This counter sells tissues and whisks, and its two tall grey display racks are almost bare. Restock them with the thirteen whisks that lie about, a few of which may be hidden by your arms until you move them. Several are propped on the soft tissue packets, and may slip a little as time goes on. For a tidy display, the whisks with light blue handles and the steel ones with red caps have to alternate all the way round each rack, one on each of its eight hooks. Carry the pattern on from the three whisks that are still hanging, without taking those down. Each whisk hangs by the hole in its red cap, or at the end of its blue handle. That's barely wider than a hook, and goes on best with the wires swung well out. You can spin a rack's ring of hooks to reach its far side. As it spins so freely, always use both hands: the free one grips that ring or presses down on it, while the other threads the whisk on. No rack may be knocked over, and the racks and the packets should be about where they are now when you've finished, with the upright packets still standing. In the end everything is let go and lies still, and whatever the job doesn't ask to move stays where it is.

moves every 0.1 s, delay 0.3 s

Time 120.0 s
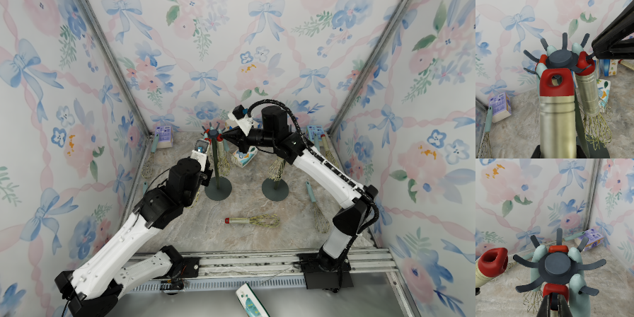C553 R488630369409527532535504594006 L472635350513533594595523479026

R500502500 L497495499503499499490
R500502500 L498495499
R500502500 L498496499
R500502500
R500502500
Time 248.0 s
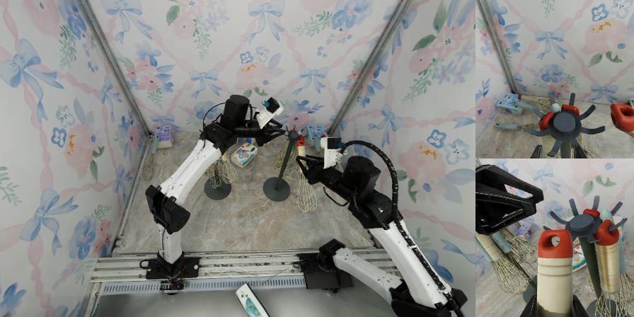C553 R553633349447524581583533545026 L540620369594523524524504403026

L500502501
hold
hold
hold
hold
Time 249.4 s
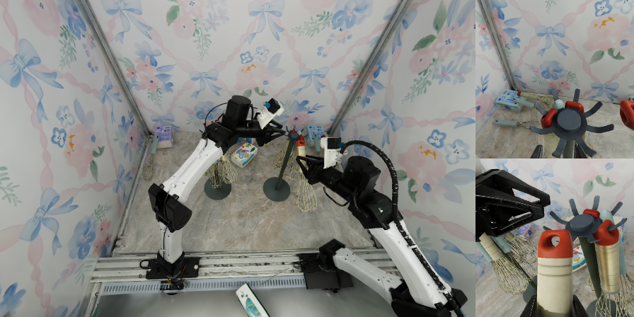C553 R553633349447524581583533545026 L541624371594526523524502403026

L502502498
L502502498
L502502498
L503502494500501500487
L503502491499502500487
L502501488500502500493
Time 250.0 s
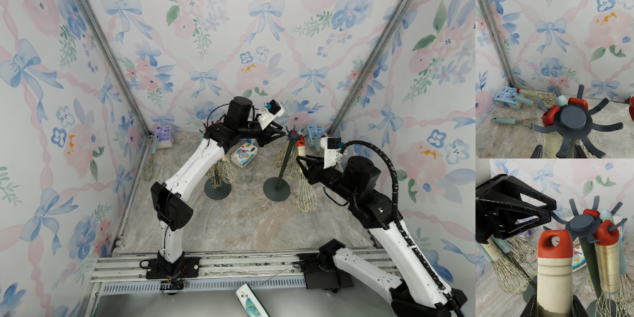C553 R553633349447524581583533545026 L542626372593527523524501403026

L501495486
L501492485501502499500
L501485482502502498500
L500482481503502498500
L499482482503502498500
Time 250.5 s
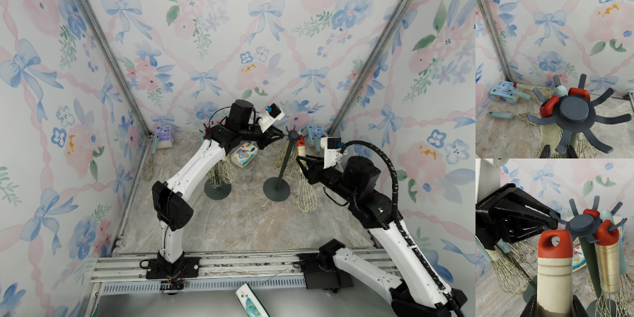C553 R553633349447524581583533545026 L543631372593530521523498403014

L497482484503502498500
L497482484503502498500
L497483485503502498500
L497483485503502498500
L497483485503502498500
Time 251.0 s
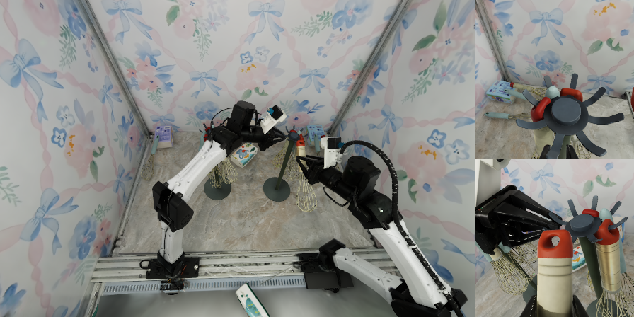C553 R553633349447524581583533545026 L544631370593530521522498403014

L497483485502502498500
L497484487502501497487
L498488491502501498487
L500495496500501499495
L501495498500501498495
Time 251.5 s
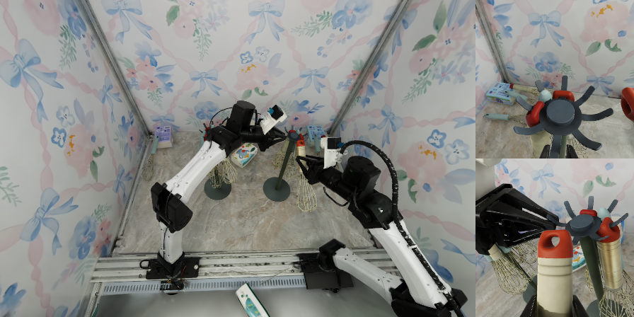C553 R553633349447524581583533545026 L543629368593530521522499402010

L501495498500501498495
L501495498
L501495498
L501495498
L501495498
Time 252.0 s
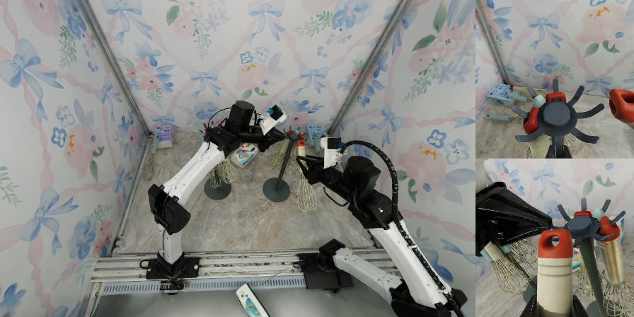C553 R553633349447524581583533545026 L543628367593529521522500402006

L501495498
L501495498
L501495498
L501495499
L500496500
L500495500
L500496501
L500496501
L500496501
L500496501
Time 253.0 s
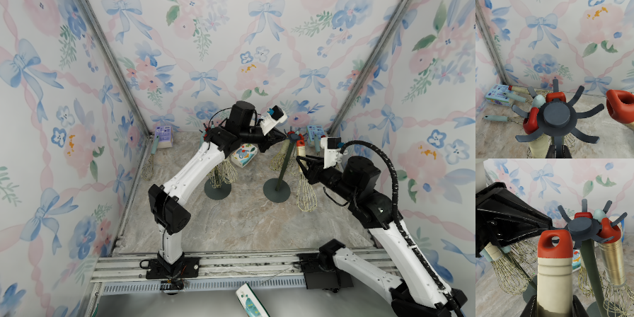C553 R553633349447524581583533545026 L543628366594529520521500402006

L500496501
R504502499500502500490 L500498501
R509504499500503500490 L500500501500500500495
R508505500500503500490
R506503500
R501503501499501499490
R500503502
R500505504498501499490
R499507506497501499490
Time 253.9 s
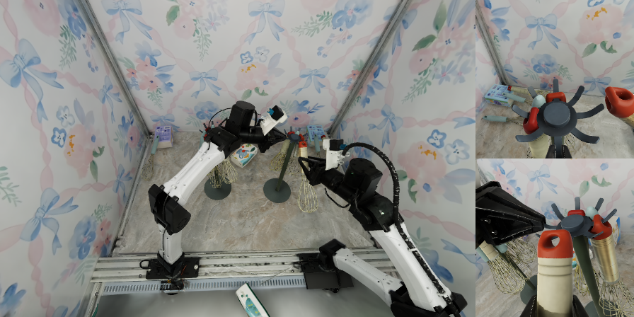C553 R555634348449524582584533543026 L543628366594529519520500402006

R499508506497501499490
R500509506497501499490
R500508506497501499490
R499510506497501498490
R499509506497501498490
R499507504
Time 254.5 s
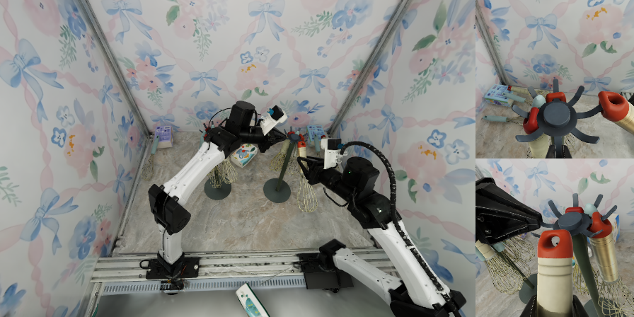C553 R555636350449526582585533542026 L543628366594529519520499402006

R500504502
R500503501
R500502500
R500502500
R501502501
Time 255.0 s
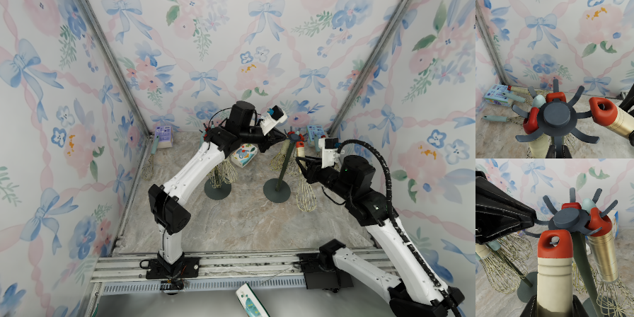C553 R555638351450528582585533541026 L543628366594529519520499402006

R501502501
R500502500
hold
hold
hold
hold
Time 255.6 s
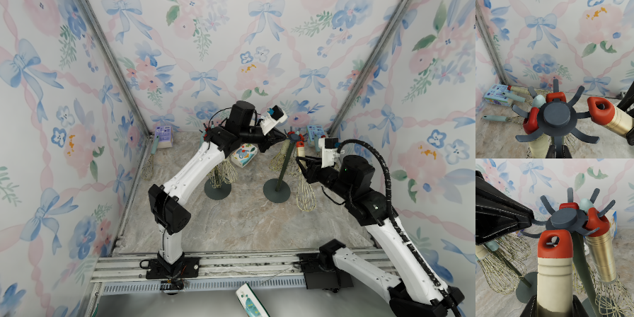C553 R555638351451529582586533540026 L543628366594529519520499402006

R500503502504499501490
R499505504508498502490
R498506506513497503490
R498501506517497504490
R498502507519497504490
R497501509519497504490
R497500509520498504490
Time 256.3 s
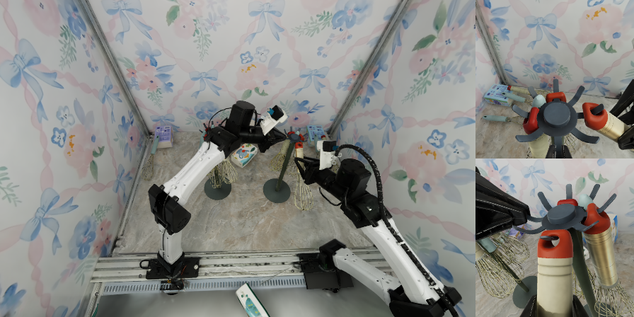C553 R555641353450522584585531543026 L543628366594529519520499402006

R497499509520499504490
R497498508519499504515
R498498507518499503515
R499497505513499502513 L498500502
R499492502509499501500 L497500504500498500495
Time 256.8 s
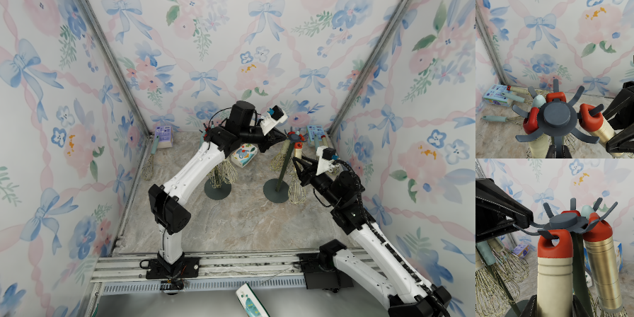C553 R554643356448499585583525551026 L543628366594529519520499402006

R504487488507499501500 L497500504
R509490477505499501500 L496500505
R518499477500500499500 L496500505
R523512484494501496500 L496500505
R527527503486502493500 L497500504
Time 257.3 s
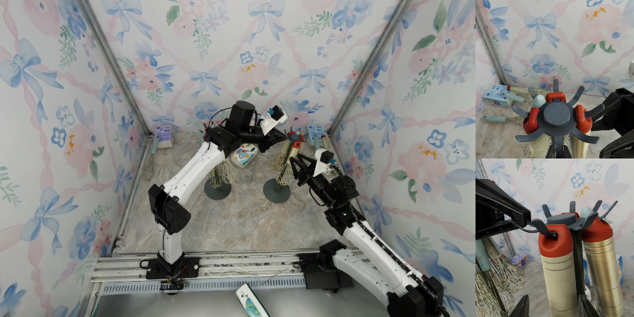C553 R554644357448489585582521553039 L543628366594529519520499402006

R525538515480501492500 L498500503
R516531514483498493500 L498500502
R512523516485496494500 L498500502500499500514
R511519520487496494500 L498500502500499500508
R513515522488498494500 L498501502500499500506
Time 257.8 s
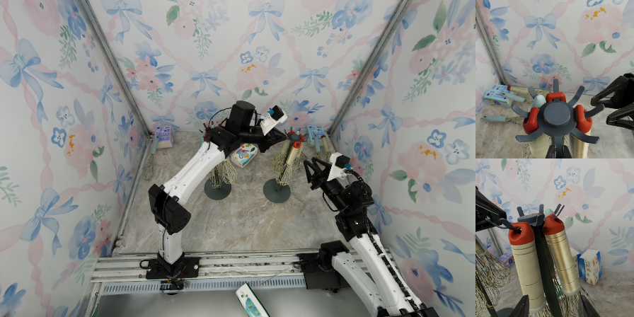C553 R567646356456495590587521544039 L543628366594529519520499402006

R514517525488499494500 L497516502497499504500
R515517525488499494500 L497528502493498508500
R516515524489499494500 L497529501493498508500
R517514525489500494500 L497527500493498508500
R516514526488500494500 L497522500494498507500
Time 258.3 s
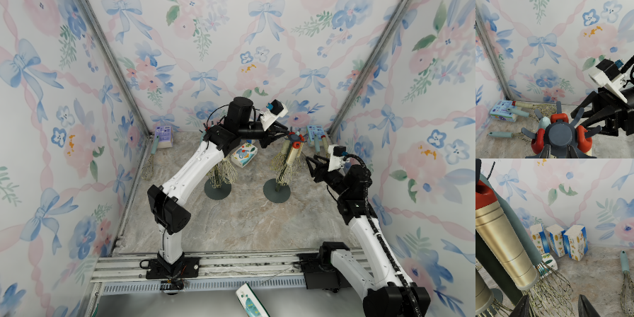C553 R574656366458516589590522538039 L544620367596521520519504402014

R514514525488500494500 L497513500497499505500
R515517527487501494500 L496500497500499502500
R516520528486502493500 L494490494502500500500
R516519526487502494500 L494484492503500498500
R517521527486503493500 L492479490505500497500
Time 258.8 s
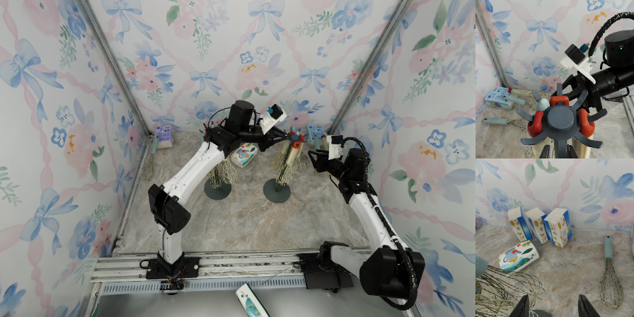C553 R581662378462531587592521533039 L543627367594527519521499402014

R517522528485504493500 L492477490505500496500
R515519526487504493500 L494481492504500497500
R513522527486504493500 L498488496503500498500
R512524528484504493500 L500495500
R510521525485503494500 L501497501
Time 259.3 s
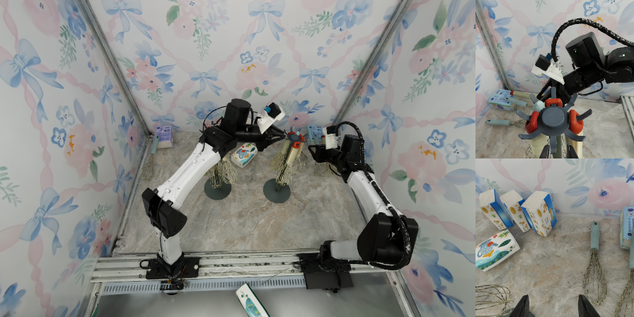C553 R587669392469549582595517526039 L540621363594526521521502402014

R507524526484503493500 L502497500501496499513
R504527525483503493500 L503497499501493499513
R502523523485503494500 L504497498501492498507
R503527523483503494500 L506493496501488497500
R503529523482504494500 L507491496501484496500
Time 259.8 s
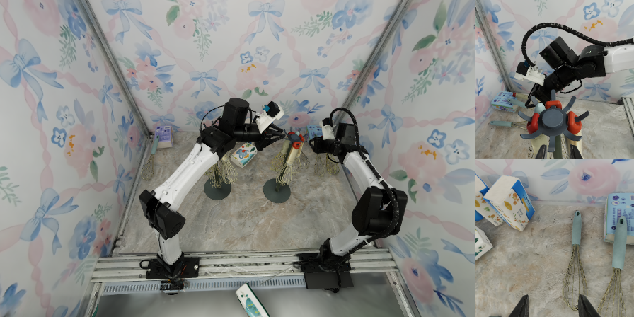C553 R592676405479563575598512517039 L539620363594526523523503403023

R503526522483503494500 L507490498501484495500
R501531520483503495500 L506489500501482495500
R501535518482503495500 L505489502501479495500
R501533517484503495500 L505491502500480495500
R500538517485503496500 L505491501500479495500
